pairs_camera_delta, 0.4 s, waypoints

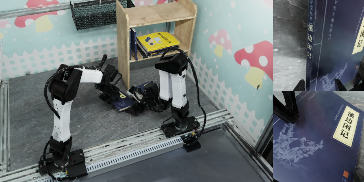R -36 79 1436, -81 14 58, 38 -63 68, 92. L -122 59 1391, 24 54 81, 65 -70 28, 37. Camera 1018, 1 -75 -66

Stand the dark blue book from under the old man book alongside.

R: position x=-3 y=+3 z=-4 rotation rx=-2.6 ry=-0.2 rz=+1.3 | L: position x=+22 y=+8 z=+6 rotation rx=+12.0 ry=+10.0 rz=-6.7 grip=-1
